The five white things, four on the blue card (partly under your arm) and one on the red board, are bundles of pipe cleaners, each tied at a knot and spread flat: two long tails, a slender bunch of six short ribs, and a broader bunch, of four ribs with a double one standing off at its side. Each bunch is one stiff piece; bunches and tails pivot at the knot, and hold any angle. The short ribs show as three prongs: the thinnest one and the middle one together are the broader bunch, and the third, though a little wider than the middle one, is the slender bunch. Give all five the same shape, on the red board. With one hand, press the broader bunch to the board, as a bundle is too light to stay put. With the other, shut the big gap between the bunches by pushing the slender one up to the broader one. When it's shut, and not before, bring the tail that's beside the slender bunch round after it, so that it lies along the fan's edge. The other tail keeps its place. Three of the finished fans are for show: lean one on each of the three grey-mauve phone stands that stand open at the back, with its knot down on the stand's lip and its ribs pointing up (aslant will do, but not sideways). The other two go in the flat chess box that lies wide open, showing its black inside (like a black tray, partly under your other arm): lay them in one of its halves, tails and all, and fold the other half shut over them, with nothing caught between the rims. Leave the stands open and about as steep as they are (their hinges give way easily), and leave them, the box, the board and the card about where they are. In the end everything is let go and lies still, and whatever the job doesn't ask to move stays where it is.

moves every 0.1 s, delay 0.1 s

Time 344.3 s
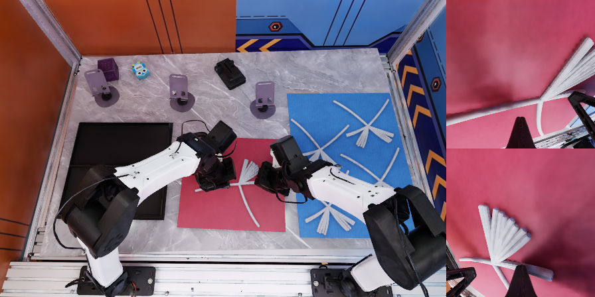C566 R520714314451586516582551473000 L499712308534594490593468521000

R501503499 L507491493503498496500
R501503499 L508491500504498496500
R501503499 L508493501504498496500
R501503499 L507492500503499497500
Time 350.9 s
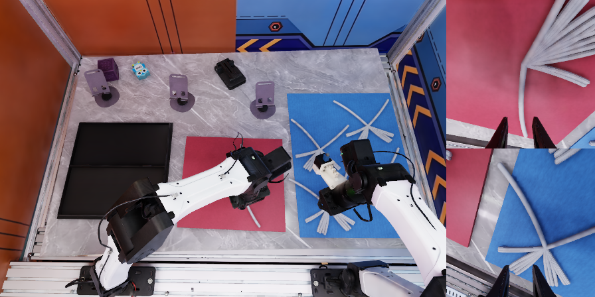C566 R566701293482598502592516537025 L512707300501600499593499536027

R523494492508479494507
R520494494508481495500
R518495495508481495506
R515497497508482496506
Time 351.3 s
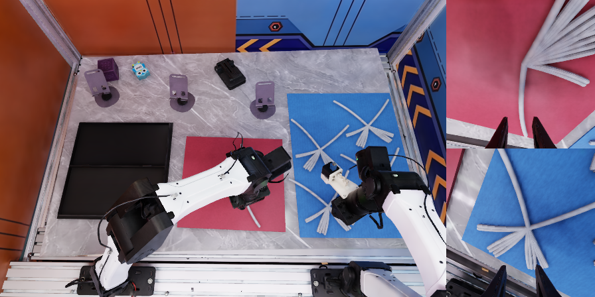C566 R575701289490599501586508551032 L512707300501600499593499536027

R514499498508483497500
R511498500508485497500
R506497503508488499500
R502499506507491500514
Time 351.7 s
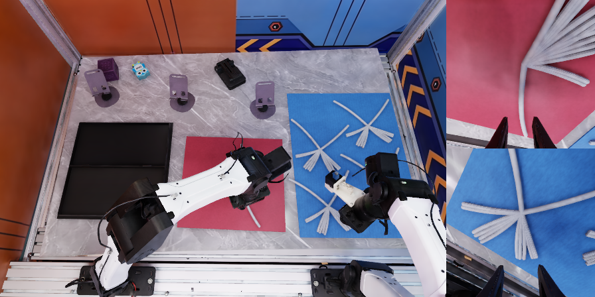C566 R580703286495600501579503561036 L512707300501600499593499536027

R499501508507494501514
R498503509507496502507
R498503510507497503500
R498503511508498503500
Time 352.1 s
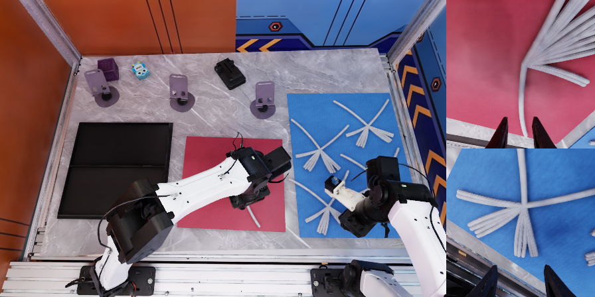C566 R582704284497600500576503565050 L512707300501600499593499536027

R497502512508498503500
R496500513508498503500
R496498513508498503500
R496497513507498503500
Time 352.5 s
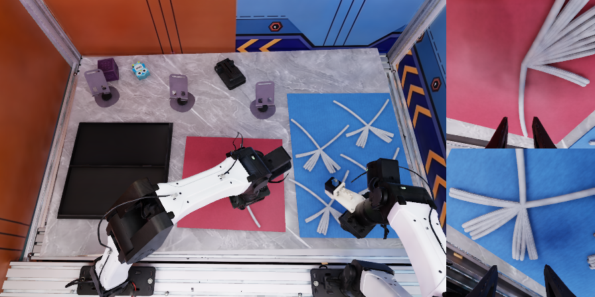C566 R582706284497600501576502565050 L512707300501600499593499535027

R495496512507498503500
R495496511507498503500
R495496511507499503500
R495496510506499503500
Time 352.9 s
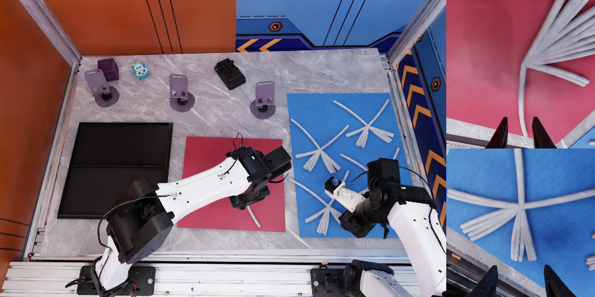C566 R582706284497600502575501566050 L512707300501600499593499535027

R495496508505499503500
R496497505503499503500
R497498503
R498499501
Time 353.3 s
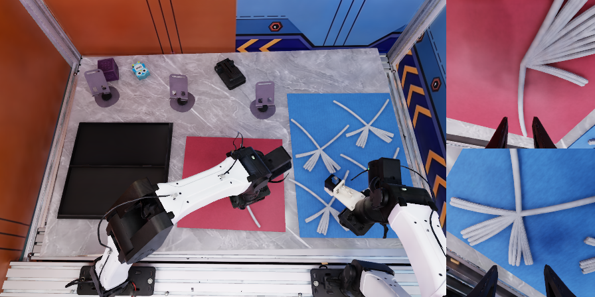C566 R581706286495600506575500566050 L512707300501600500593499535027

hold
hold
hold
hold
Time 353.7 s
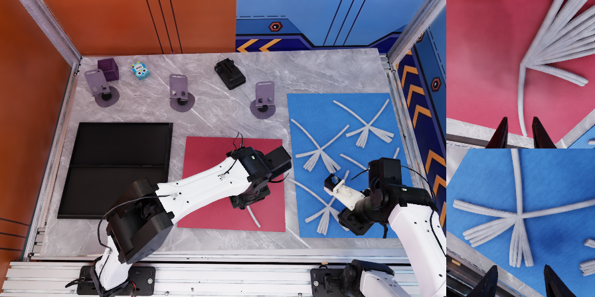C566 R581705287494600507575500567050 L512707300501600500594499535027

R500508500 L501508499
R499515500 L501514498
R499516500 L500515497
R499517499 L497518496
R500516501 L495520495498500503500
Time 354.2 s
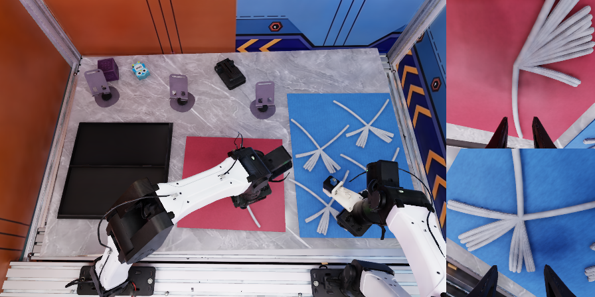C566 R581709286494600507575500567050 L513707301504600501593496535027

R500515501 L495520495498500504500
R500514500 L494521494498500504500
R500513501 L493522494498500504500
R500511500 L493520494498500504500
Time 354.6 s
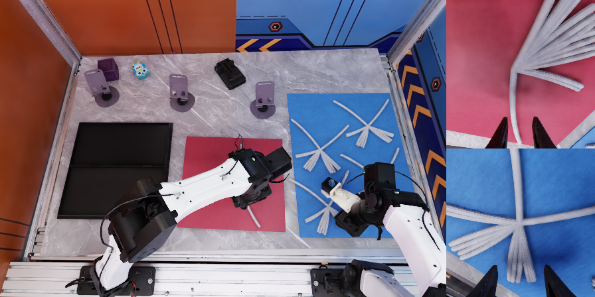C566 R581712287494600507575500567050 L514710301504600501593496535027

R500512500 L494520494498500503500
R500512500 L494520494498500503500
R500511499 L493520494498500504500
R500508498 L494517494498500504500
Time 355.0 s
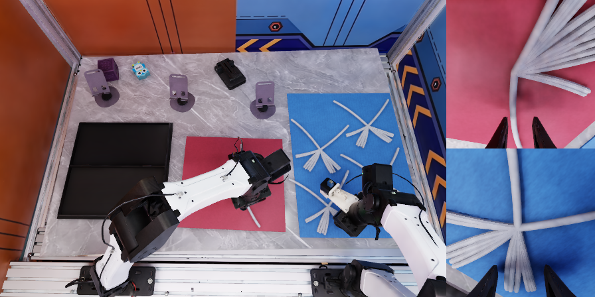C566 R581715287494600508575500567050 L514712301504600501593496535027

R500505498 L493515494498500504500
R500505498 L493513494498500504500
R499505497 L493512494498500504500
R499504496 L493512494498500504500
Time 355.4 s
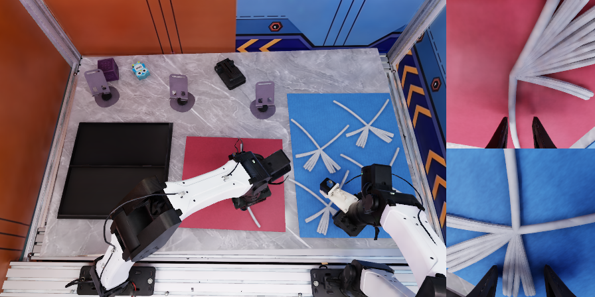C566 R581716288494599508575499567050 L514713301504600501593496535027

R499503496 L493512493498500504500
R500503497 L493511494498500503500
R500503497 L495507496
R499503497 L498503499
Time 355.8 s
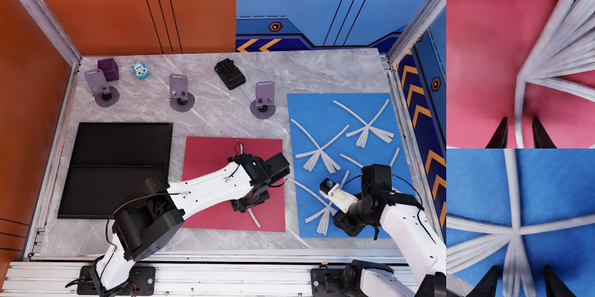C566 R581716287494599508575499566050 L512716299501600500594499535027

R500502497 L499502500
R500502497 L499502500
R499502497498500499460 L499502500500500500472
R500502497498500499460 L499502500500500500472
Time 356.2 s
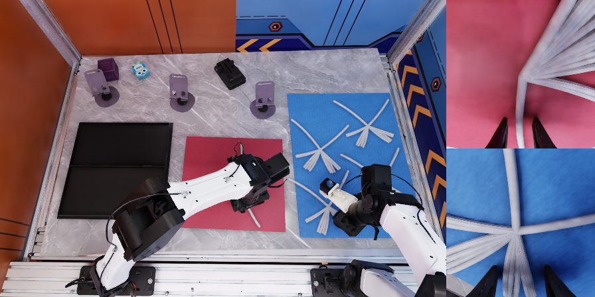C566 R581716287494599508575500566041 L512716299501600499594499535019

R501503497499500499468 L499502500500500500490
R500503497498500499472
R500502497498500499472
R501502497498500499472
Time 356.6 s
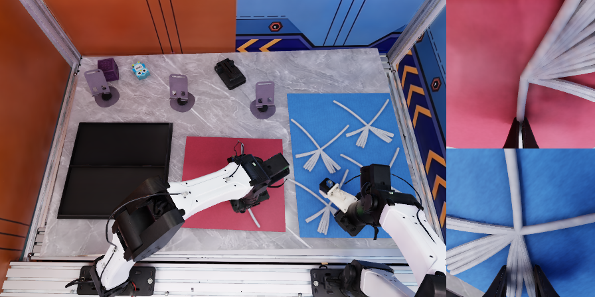C566 R581716287494600508575499566029 L512716299501600500594499535004

R501502497 L499492500
R500502497 L499483500
R500502497 L495469502
R501502497 L490455504
R501502497 L492452506
R500502497 L483452511502508497497
R500502497 L472455518502515497497
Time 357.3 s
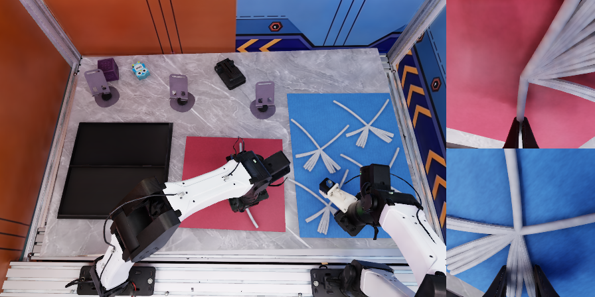C566 R581716287494600508575499566029 L510711299498600498594503533004

R501502497 L475464516502514498497
R501502497 L468474516501516499497
R500502497 L464483514501519500497
R500502497 L463485514501519499497
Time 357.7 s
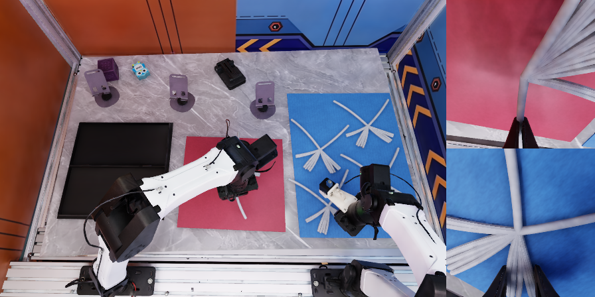C566 R581716287494600508575499566029 L503704304499600498598501522004

R500495497 L462482520502520498497
R500487497 L463480524503521496497
R501483498 L468481522504521496497
R495470501 L467482522504521496497
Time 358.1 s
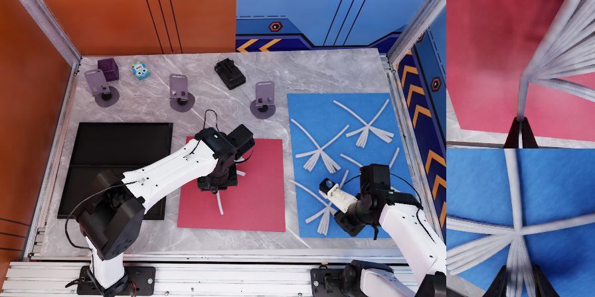C566 R580715286494600505575501566029 L488704310497600496600503503004

R489459507 L468483522504522496497
R486455508 L468483522504522496497
R477466507 L468483522504521497497
R469479505499503499490 L469483521504521497497
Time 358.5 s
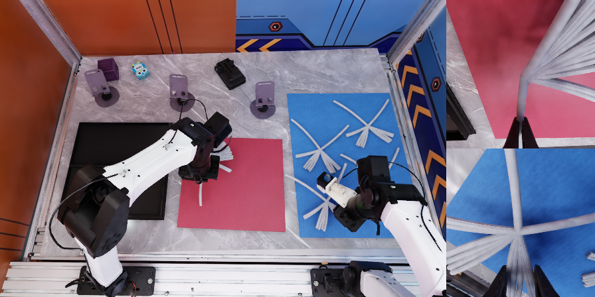C566 R576706289494599508573499568029 L479704315498600495599502487004

R462487506499503499490 L469484521505521497497
R474490508500506499490 L476484516505517497497
R474491513502507499490 L475484516505517497497
R470491516503507499490 L475483518505518497497
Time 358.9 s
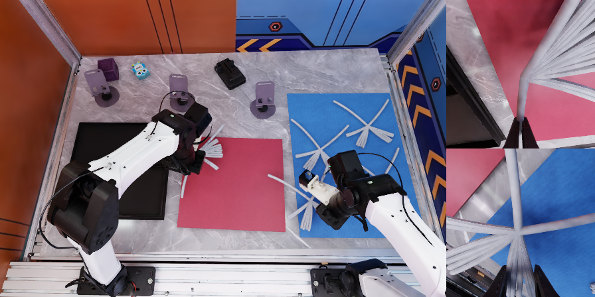C566 R565703289493600504572502569029 L469704320498600495596501472004

R460492519503504499490 L470483520505519497497
R469491520504505500490 L475483517505515497497
R469491521505506500490 L475483517505516497497
R466491521506506500490 L475483518505517497497
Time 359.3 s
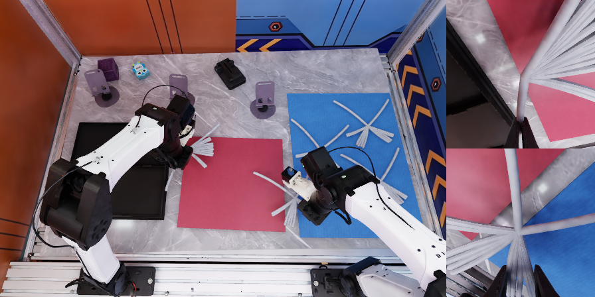C566 R554703291495600502573503569029 L461703324498600495591500458004

R458492522505504501490 L470483520505519497497
R467492521505504501490 L476483518505515497497
R467491522505504501490 L477482519505516497497
R464491521505504501490 L476482521505517497497
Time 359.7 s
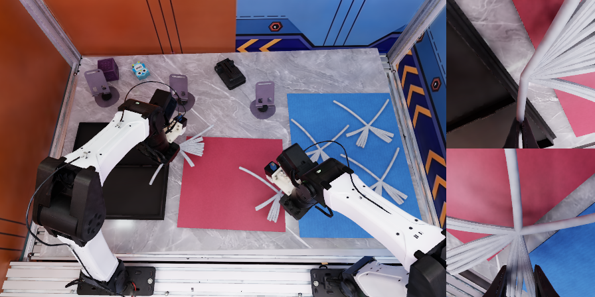C566 R543703295495600502574503568029 L452703328498600495584499446004

R456491522505503501490 L471482524505519497497
R466492519505503501490 L476484520504515498497
R466492519505503501490 L476488518502516498497
R465492519505503501490 L476491517501517499497
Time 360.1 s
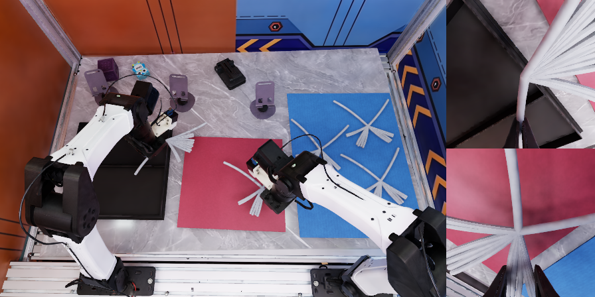C566 R532703298494600502574503567029 L443701334499600498576500435004

R457492520504502501490 L471491520501519499497
R466492517504502500490 L475490516502514499497
R468495516504502500490 L472489518502516499497
R468498515503502500490 L469489519502519498497
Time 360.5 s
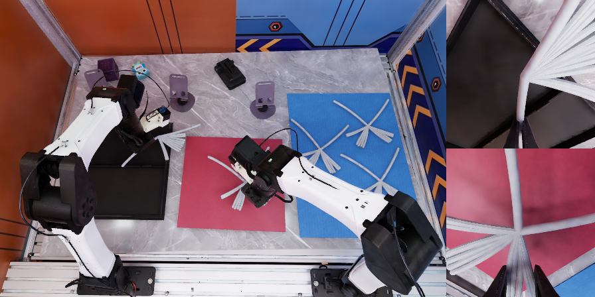C566 R519703303493600504575502567029 L434701338498600498565499424004

R468500516503502500490 L468489521502519498497
R476505513503502500490 L463490521502520498497
R487509510503502500490 L463489520501522498497
R493509509504501500490 L468489519501521498497
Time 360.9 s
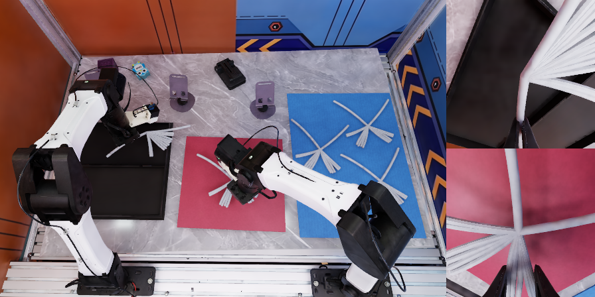C566 R511706305494600503575502566029 L422701345498600498551499414004

R494505510504501500490 L466490519501522499497
R496502508504500500490 L465490518501523499497
R497500506503500500490 L467490517501521499497
R498499506503500500490 L468492515501520498497
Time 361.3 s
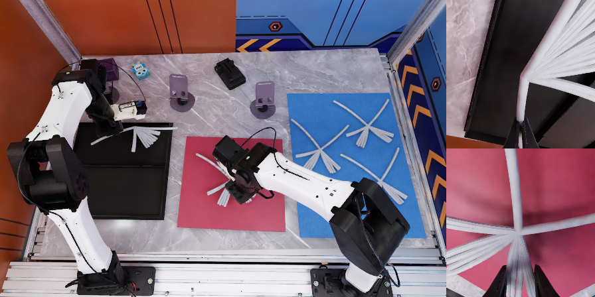C566 R510708306494600504576502565029 L413700351498600499536500407004

R499499505503500499490 L473493511500518498497
R499499505503500499490 L478494509500516498497
R499499505 L483494508500514498497
R499499504 L486494506500512498497
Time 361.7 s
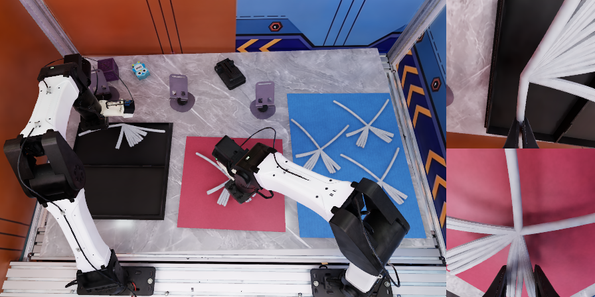C566 R510708306494600505576501565029 L404701355498600499521500402004

R499499503 L490496504500508498497
R498498502 L494498502501505498497
R498498502 L496500501501503498497
R498498501 L496501502
